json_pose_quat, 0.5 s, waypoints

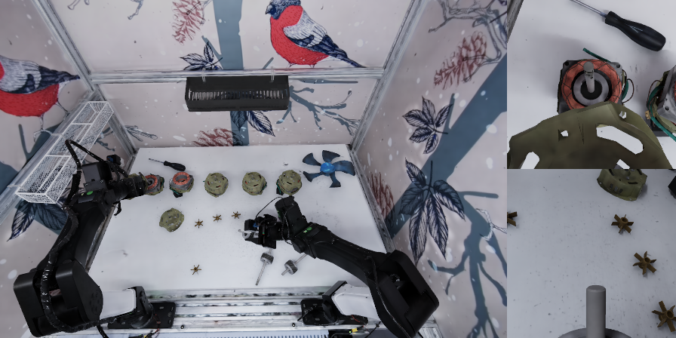R 219 -39 131, 21 83 -52, 96 -8 25, 44. L 374 380 203, 71 7 -70, 18 -98 8, 81. Camera -121 -56 880, 64 0 -77, -2 -100 -1
{"right": {"position": [0.219, -0.039, 0.131], "rotation": [0.239, -0.600, -0.635, -0.425], "gripper": 0.044}, "left": {"position": [0.374, 0.380, 0.203], "rotation": [0.003, 0.917, 0.097, 0.387], "gripper": 0.081}}

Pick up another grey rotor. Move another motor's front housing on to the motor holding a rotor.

{"right": {"position": [0.220, -0.039, 0.131], "rotation": [0.241, -0.601, -0.634, -0.423], "gripper": 0.000}, "left": {"position": [0.448, 0.393, 0.190], "rotation": [0.004, 0.917, 0.097, 0.386], "gripper": 0.069}}
